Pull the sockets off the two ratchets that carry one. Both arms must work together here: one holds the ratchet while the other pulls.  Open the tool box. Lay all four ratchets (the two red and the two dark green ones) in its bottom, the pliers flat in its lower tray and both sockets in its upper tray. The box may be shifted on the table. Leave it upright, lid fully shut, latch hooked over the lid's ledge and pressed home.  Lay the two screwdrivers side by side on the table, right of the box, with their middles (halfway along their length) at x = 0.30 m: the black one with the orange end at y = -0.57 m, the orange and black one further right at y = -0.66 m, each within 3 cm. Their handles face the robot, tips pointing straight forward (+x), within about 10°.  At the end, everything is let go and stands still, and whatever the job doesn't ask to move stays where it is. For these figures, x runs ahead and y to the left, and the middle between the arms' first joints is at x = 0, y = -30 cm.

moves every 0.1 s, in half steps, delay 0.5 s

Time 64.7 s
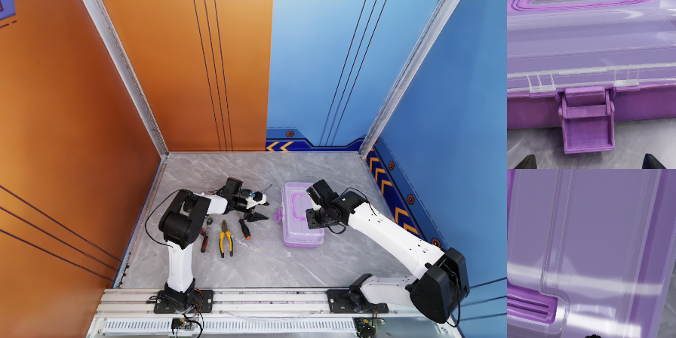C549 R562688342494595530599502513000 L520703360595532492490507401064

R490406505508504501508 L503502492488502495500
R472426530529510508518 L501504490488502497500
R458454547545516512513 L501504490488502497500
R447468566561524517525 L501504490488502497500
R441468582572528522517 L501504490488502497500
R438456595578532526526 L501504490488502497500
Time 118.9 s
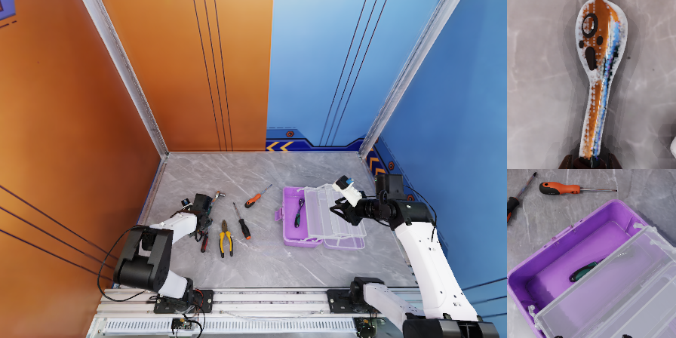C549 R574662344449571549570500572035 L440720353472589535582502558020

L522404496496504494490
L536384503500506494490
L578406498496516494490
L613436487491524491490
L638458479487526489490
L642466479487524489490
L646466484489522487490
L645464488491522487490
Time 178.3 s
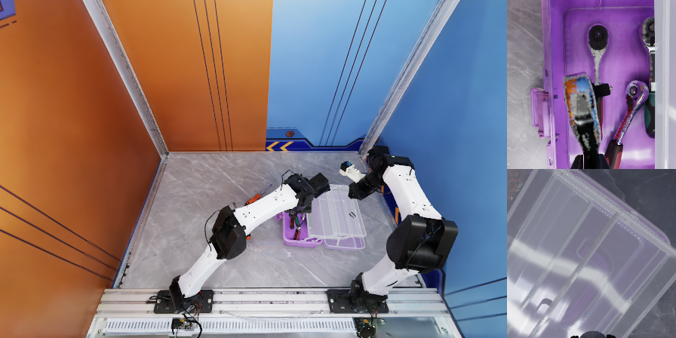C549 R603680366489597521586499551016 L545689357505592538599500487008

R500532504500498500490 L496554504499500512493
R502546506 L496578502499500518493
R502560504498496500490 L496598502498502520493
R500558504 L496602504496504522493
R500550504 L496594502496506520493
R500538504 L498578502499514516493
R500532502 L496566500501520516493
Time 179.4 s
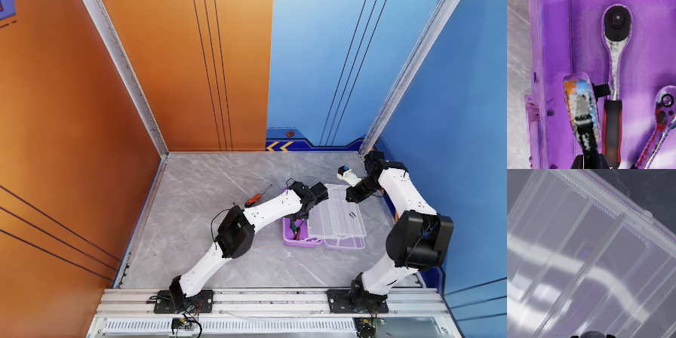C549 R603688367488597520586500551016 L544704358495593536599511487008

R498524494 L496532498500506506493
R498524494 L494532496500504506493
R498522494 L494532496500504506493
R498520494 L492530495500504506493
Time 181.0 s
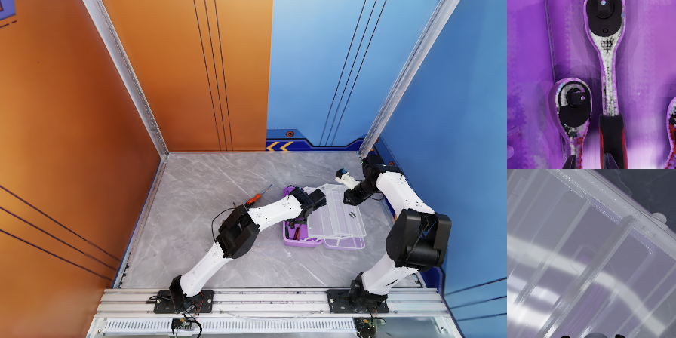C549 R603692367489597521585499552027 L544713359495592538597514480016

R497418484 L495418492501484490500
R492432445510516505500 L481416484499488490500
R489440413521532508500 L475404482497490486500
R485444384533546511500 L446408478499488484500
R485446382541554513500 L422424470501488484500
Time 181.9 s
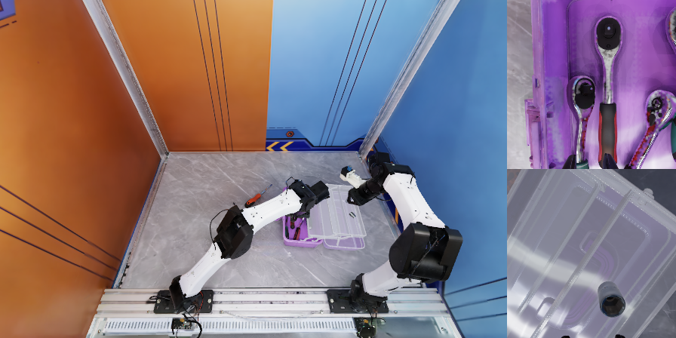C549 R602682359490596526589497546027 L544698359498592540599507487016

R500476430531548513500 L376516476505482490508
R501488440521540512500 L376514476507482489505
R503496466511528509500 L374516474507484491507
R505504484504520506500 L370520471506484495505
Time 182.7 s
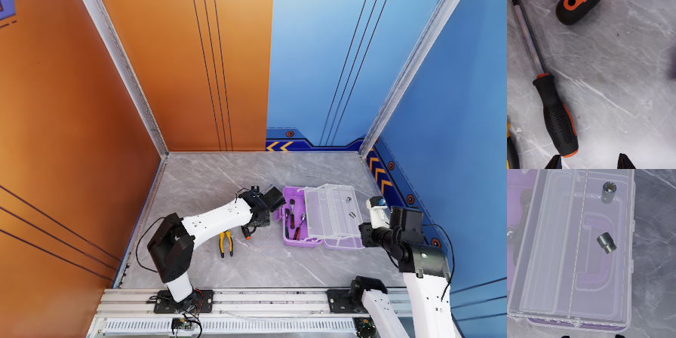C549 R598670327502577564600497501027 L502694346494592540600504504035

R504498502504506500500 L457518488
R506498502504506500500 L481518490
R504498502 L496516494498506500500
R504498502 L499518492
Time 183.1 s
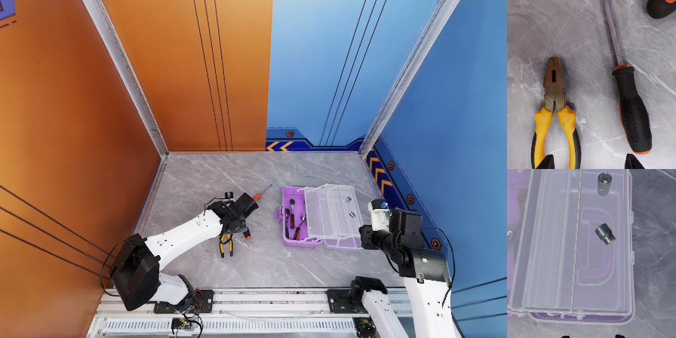C549 R598671325503577563600499496027 L481696341492591542599501515042

R504498504 L499518492
R504498504 L497516492
R504498504 L499516492
R504498504 L497516492
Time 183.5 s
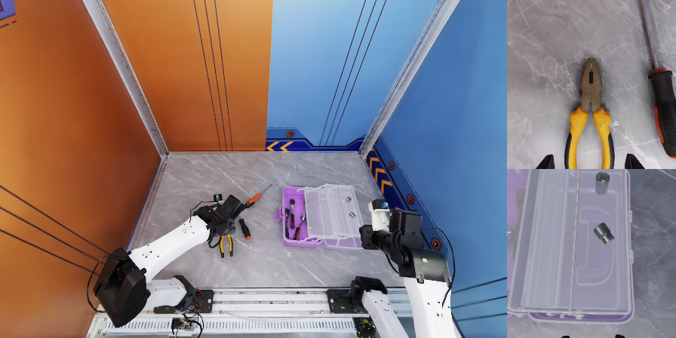C549 R599671325503577563600500495027 L473696340491590543598501517042

R504498504 L497516492
R504496504 L497516490
R502494504 L497516490
R502492504 L497516490
R502492504 L497516490
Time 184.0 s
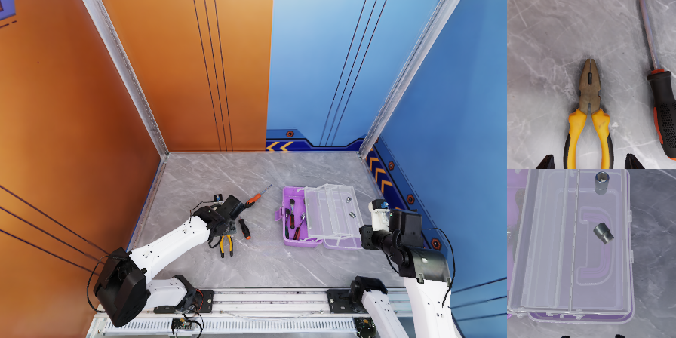C549 R599671325503577563600500495027 L473696340491590543599501517042

R502492504 L497516490
R502492504 L499512492
R502492504 L500506496
R502492504
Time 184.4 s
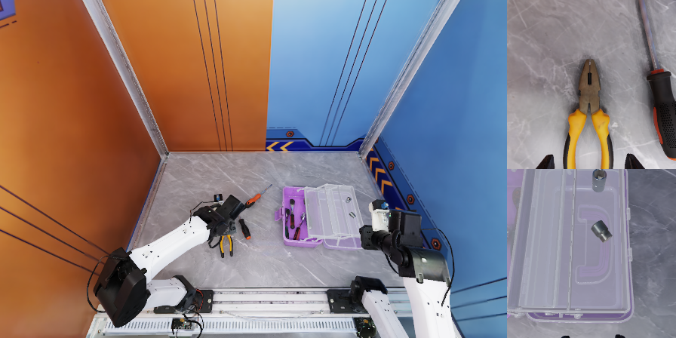C549 R599671325504578563600500494027 L473696340491590543599501517042

R502494504
R502494504
R502496504
R502496504
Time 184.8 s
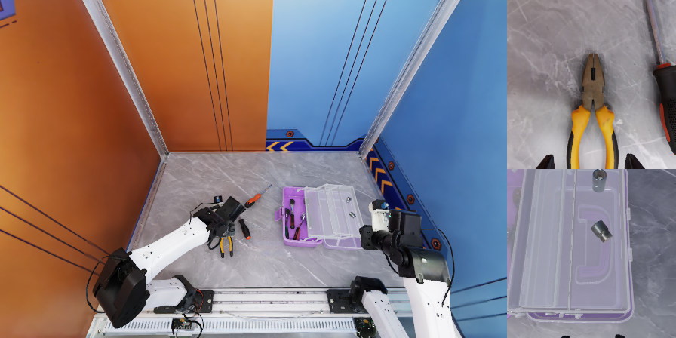C549 R599671325504578563600500494027 L473698339491590542599502516042

R500496504
R500498504
R500498504
R502498504
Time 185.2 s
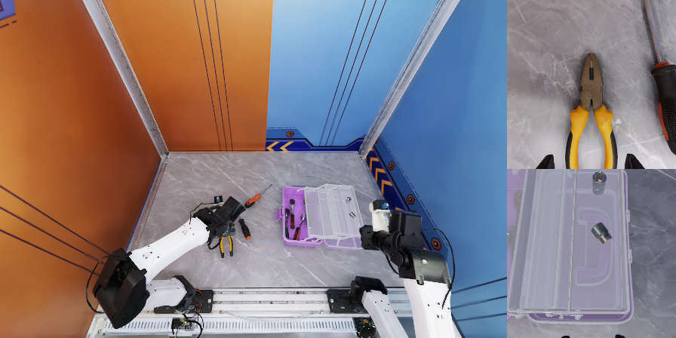C549 R599671325504577564600500494027 L473698339492590542599502515042

R502498504 L498526522
R502498504 L494552544
R500498504 L493574556
R500498504 L499580560
R502498504 L510568547504506498500
R502498504 L515558535506506496500
R500498504 L514544521506506496500
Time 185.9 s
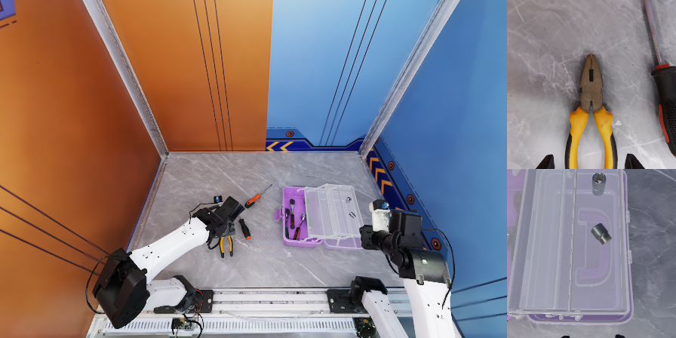C549 R599671325504577564600500494027 L472700340492590542599501516042

L511534515504504496500
L509524513
L507520511
L505518508
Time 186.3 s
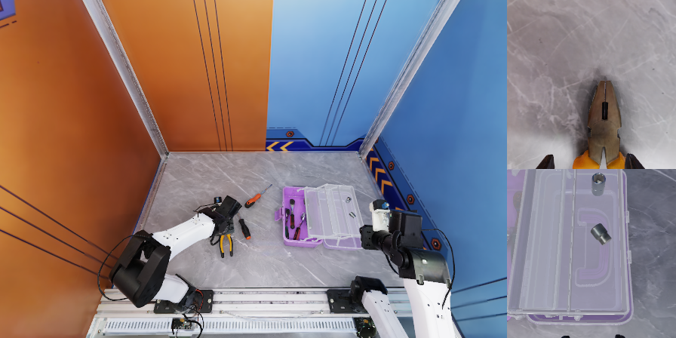C549 R599671325504577564600500493027 L470712346490591539598504517042

L504518504
L504518504
L502520502
L502520500
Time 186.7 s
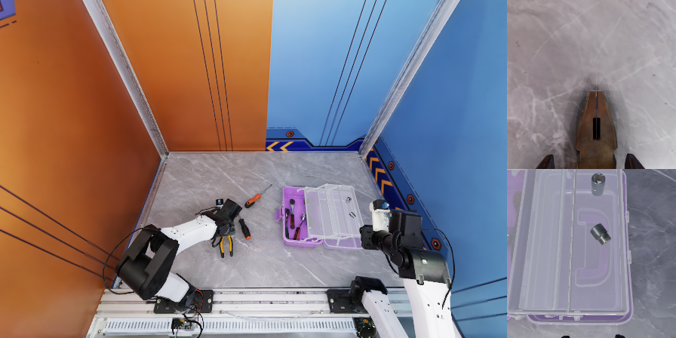C549 R599671325505577564600500493027 L471717348492591541599502515042

L500520500
L500514500500500500460
L502510500500500500460
L500510498498500502472
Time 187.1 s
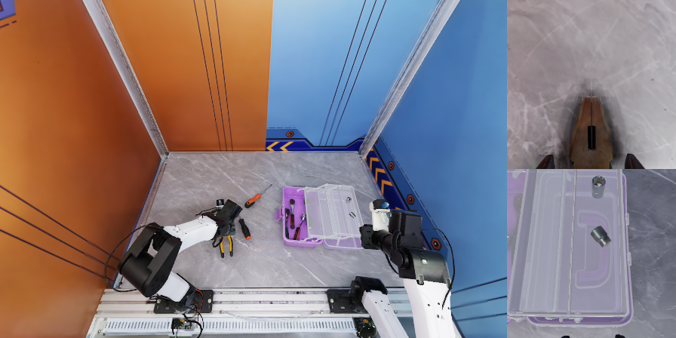C549 R599670326505576565600500493027 L471719349493590542599501515042

L500510498498498502472
L500510498498498502472
L500510498
L500510498
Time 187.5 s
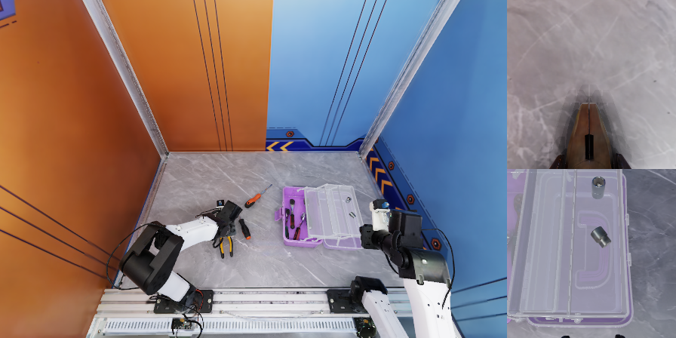C549 R599670326505576565600500493027 L471720349493590543599501515029

L500470498
L500428498
L516398501498500498490
L537374513505500492490
L579390518507502485490
L609416511506506480490
L634436511506506478490
L643444518506506474490
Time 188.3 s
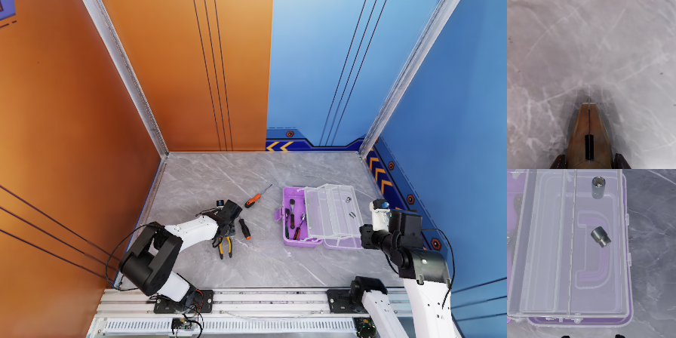C549 R599670326505576565600500493027 L471718348491591540599503515029

L648442526508504471490
L650436530511502469490
L656430533511502467490
L660428533513504465490
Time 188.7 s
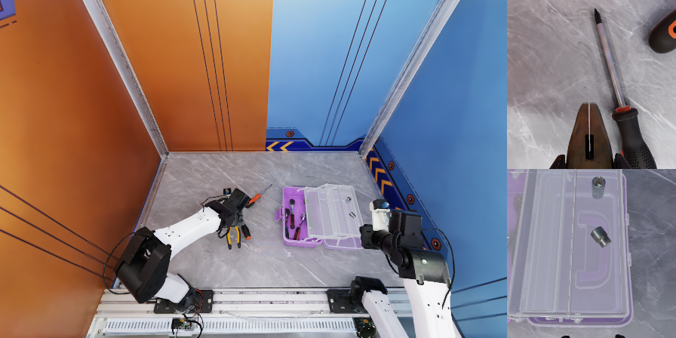C549 R599670326505576565600500493027 L484702352500589545599495510029

L660426533513504465490
L660424533513504463490
L664426533513504463490
L666428533513506463490
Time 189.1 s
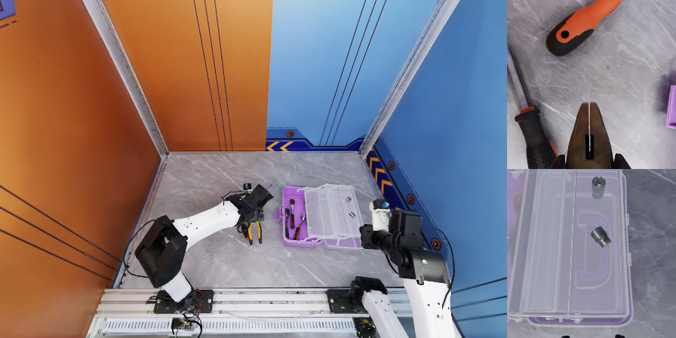C549 R599670326505576565600500493027 L506696355511587547599485505029

L662436531513506465490
L656442531513504469490
L630448525510502473490
L607452519508502477490
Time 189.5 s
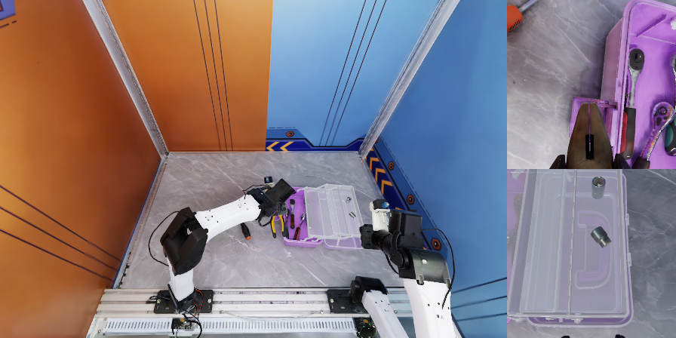C549 R599670326505576565600500493027 L530690359523583550596473500029

L559456509505500482490
L532458505505500486490
L516460501505500488490
L516460501505500488490
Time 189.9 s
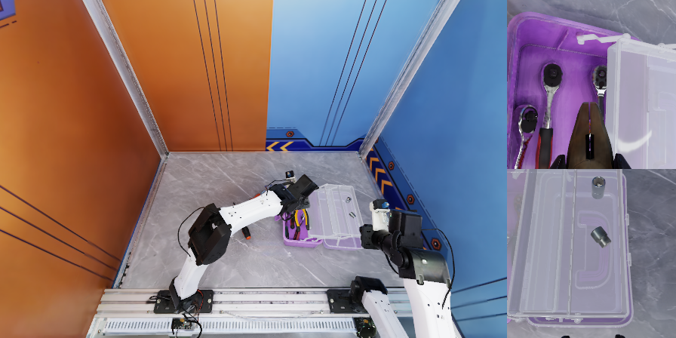C549 R599670326505576565600500493027 L554687365535578553592462495029

L516460501505500488490
L516460501505500488490
L516460501505500488490
L516460501505500488490
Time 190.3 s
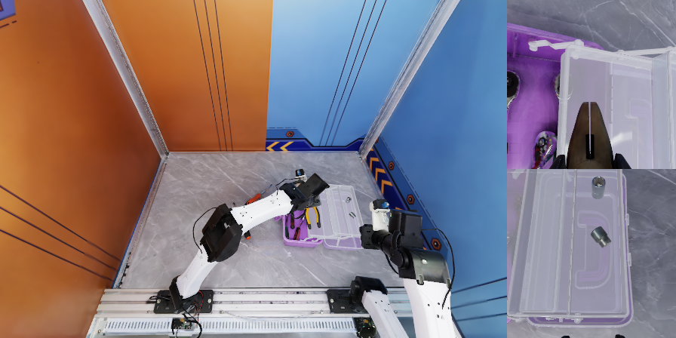C549 R599670326505576565600500493027 L562686366538576553591458494029

L516460501505500488490
L516464501505500490490
L512470501503500490490
L508480501502500494490
L504488500
L504488500
L504488500
L504488500
L502488500
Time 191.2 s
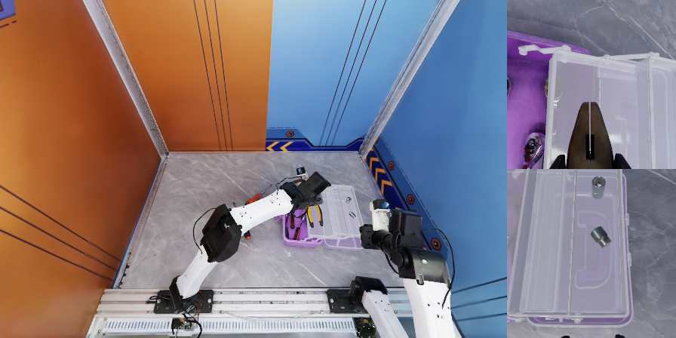C549 R599670326505576565600500493027 L564683366540574554589456494029

L502490500
L502492502
L500492502
L500492502
L500492502
L500492502
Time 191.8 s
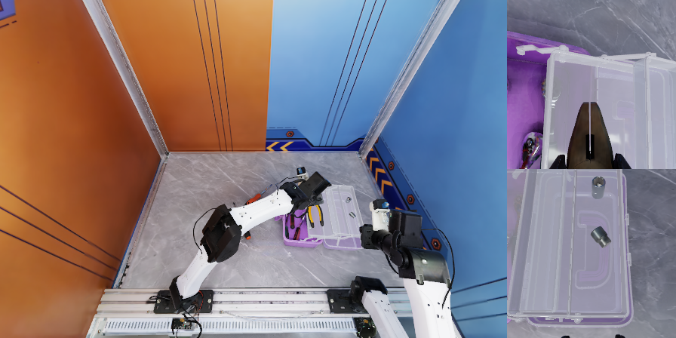C549 R599670326505576565600500493027 L564682366541573554589455494029

L500492502
L500492502
L516516499500502504490
R500500498 L532540497499502510490
R500500498 L539562495498504520490
R500500498 L531598490493502532490
L509612491490502543490
L490604495490500549490
L478582496493500540490
L473576492493500532490
L473572488494500524490
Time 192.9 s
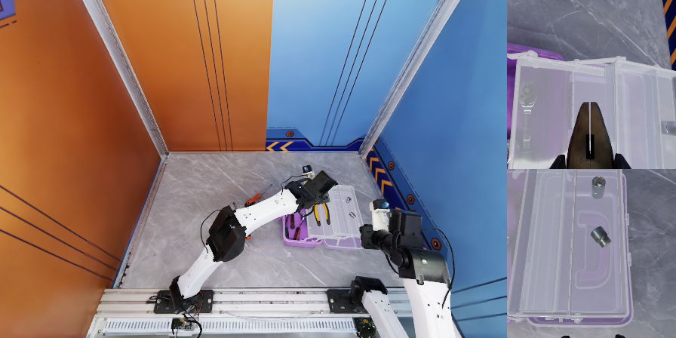C549 R599670326505576565600500493027 L571681366543571555588453491029

L477566490496500522490
L478556496497500518490
L484540501499500512490
L484540501501498512490
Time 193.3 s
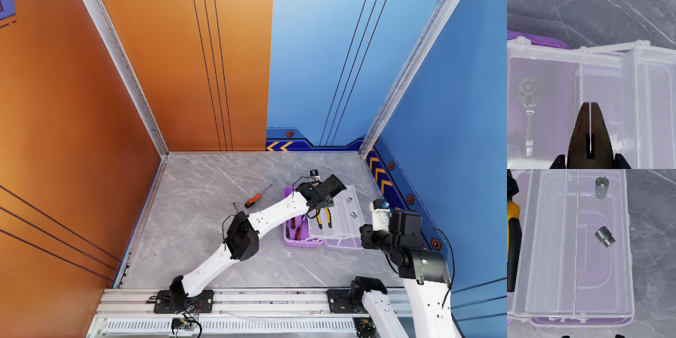C549 R599670326505576565600500493027 L574689367535577553593464491029

L484540501501500512490
L486530503501500510490
L486528501501500510490
L484528501501500510514
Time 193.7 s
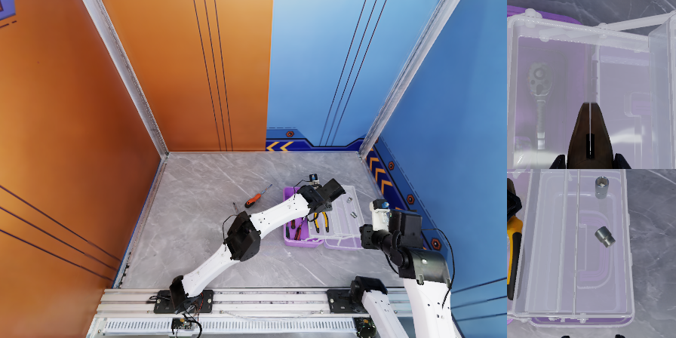C549 R599670326505576565600500493027 L573695365531580551595469492029

L484528501501500510512
L484528501501500512510
L482522499501500512500
L480522498501500512500
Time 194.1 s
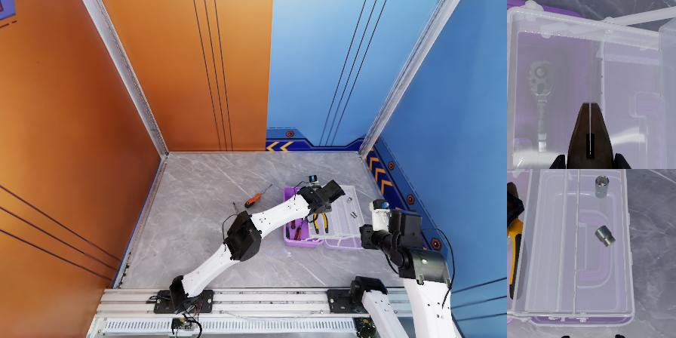C549 R599671326505576564600500493027 L573697365531581551595469492029

L480522498499500512500
L476496498502498502500
L472468498502498494500
L460438499503496484500
